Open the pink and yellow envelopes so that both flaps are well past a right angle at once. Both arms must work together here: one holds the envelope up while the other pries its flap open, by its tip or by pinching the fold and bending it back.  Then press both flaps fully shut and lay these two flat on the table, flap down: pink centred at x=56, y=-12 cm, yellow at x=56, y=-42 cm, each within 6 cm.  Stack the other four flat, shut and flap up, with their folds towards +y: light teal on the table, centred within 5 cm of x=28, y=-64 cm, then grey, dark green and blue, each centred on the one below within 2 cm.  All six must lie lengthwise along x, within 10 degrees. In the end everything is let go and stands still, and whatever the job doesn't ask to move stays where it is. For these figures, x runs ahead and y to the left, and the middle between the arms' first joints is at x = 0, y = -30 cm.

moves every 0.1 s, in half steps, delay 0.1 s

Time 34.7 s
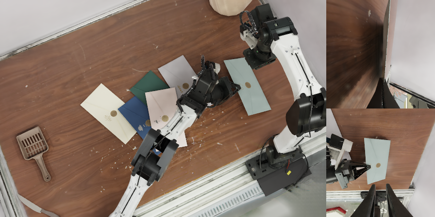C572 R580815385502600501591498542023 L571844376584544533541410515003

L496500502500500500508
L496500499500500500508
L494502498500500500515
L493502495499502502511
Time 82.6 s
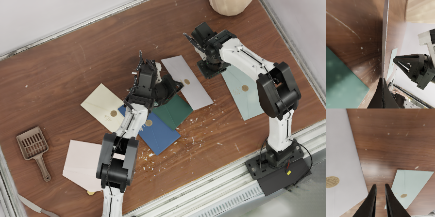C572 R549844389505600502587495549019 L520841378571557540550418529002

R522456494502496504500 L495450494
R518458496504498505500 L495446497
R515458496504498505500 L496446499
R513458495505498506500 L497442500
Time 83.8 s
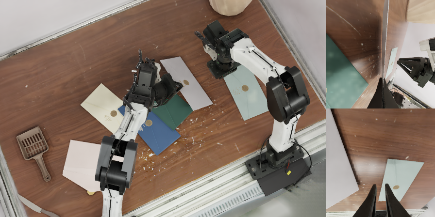C572 R556840388505600500586495550019 L519838376570560539551420531002

R498470503507500505500 L498452503508500499499
R498478503 L498466503508500499499
R498490503 L499488502
R497496505 L498508499
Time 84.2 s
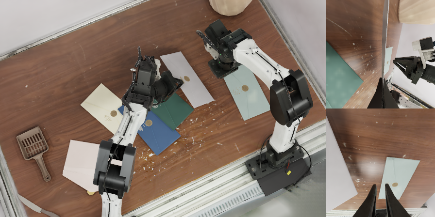C572 R556837387504600503586495550019 L519830377571557541550418527002

R497496505 L498514499
R497498505 L498512499
R498500503 L498512499
L500514500
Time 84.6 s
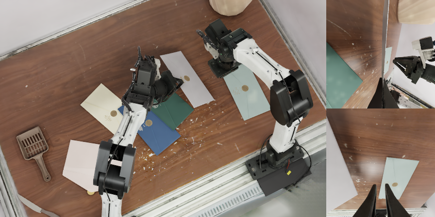C572 R555837388503600503586495550019 L519830377571557542550418527002

L500512500
L500512500
L500512500
L500512500
R506472499499502502500 L530504497498502499499
R511442498 L558498495501504496499
R519418494499506502500 L583490493500506493499
R533410484497506500500 L601488493500506490499
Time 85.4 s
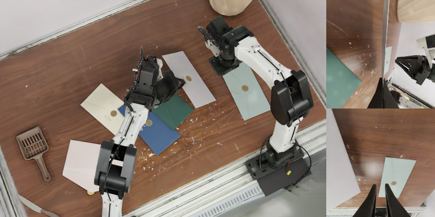C572 R556830390502600504587496549019 L525831376572556540550417525002

R547414472496506499500 L600482498503504490499
R556420466492506497500 L595480504503502490499
R542448469491504496500 L563484508501500491499
R550468467492502497500 L565488509501500491499
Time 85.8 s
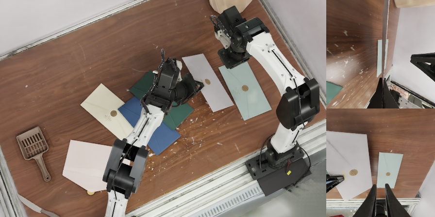C572 R563817389501600506589497545019 L540830374576553537549415522002

R566484463491502499500 L570492508500500490499
R584486462491504499500 L586494507501502488499
R562492468492502497500 L572494502501502491499
R545502471492498497500 L574498499501502491499
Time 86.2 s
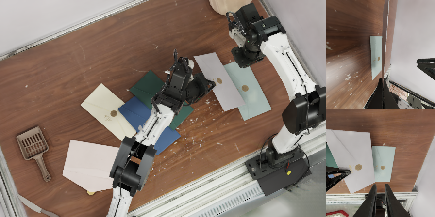C572 R574812386501600505591497540019 L550831373578551536547414520002

R540516472491496499500 L574502504503500490499
R545522471491498499500 L585506509504500488499
R536516477 L565504505501500491499
R517508487 L564516504501502491499
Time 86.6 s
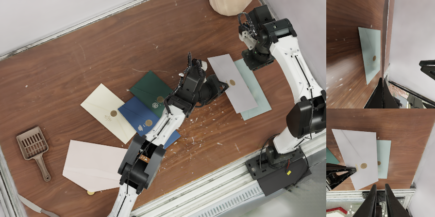C572 R580814383501600503591498540019 L562834372581548534545412518002

R501508491 L561526507503502490499
R499510492 L559528510504500488499
R499510492 L544536507501500491499
R499510492 L532532503500500493499
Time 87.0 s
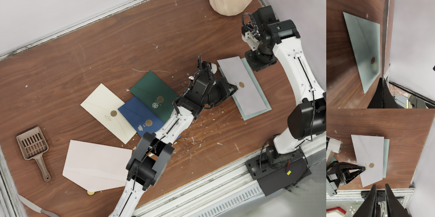C572 R580814383501600503591498541019 L568841372582547533544412517002

R497508493 L520514510502498494499
R498504496 L512504514503498492499
L510502510
L510502507
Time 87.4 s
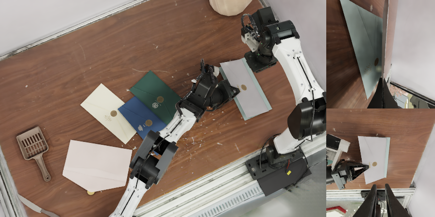C572 R581815382501600501591498542019 L570843373583545533542411515002

L508502506
L507502505
L507502505498498499514
L505500503498498499507
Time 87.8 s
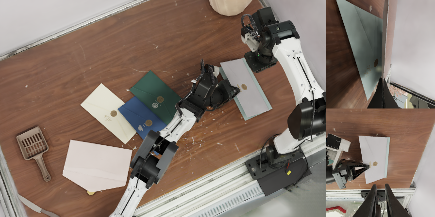C572 R581815382501600502591498542019 L570843373583544534541410515004

L502498501498498499512
L500494497498500499505
L495494497498500499513
L492496494500500500508
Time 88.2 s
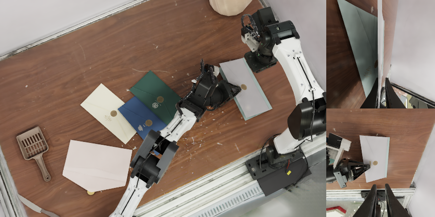C572 R581815382501600502591498542019 L570844373583544534541410516019

L481506489500500500505
L470516486
L458516480
L455498480
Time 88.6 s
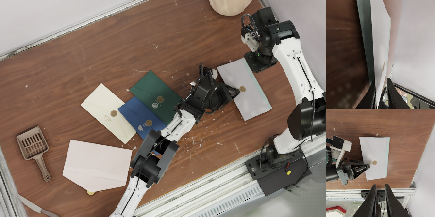C572 R581815382501600502591498542019 L568849371583546533542411518023

L447466482
L440454481
L452448485
L464436489506504499500
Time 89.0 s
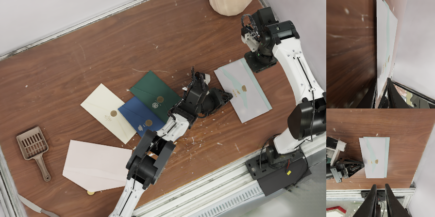C572 R581815382501600502591498542019 L560849369582546534541411520023

L475432487507504497500
L477434484506506499500
L476440483506504499500
L476446485504504501500
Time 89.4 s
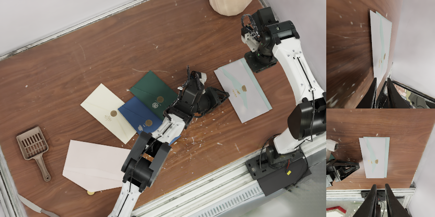C572 R581815382501600502591498542019 L559843368583545534541410518023

L476454485
L478456486
L478456486
L478454486
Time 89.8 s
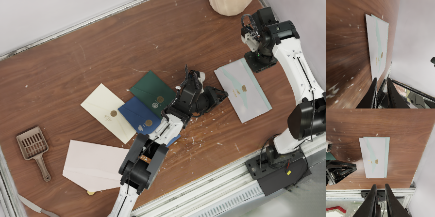C572 R581815382501600502591498542019 L557841367582545534541411518023

L482458487
L484462488
L487468488
L487470488
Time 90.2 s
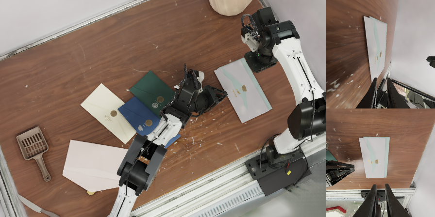C572 R581815382501600502591498542019 L556839367582545534541411518023

L487470488
L488470489
L490470493
L495478497
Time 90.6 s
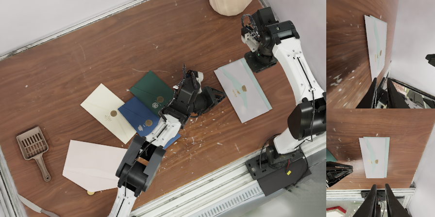C572 R581815382501600502591498542019 L555837366583545534541410517023

L498494496
L498506496
L500510497
L500506500
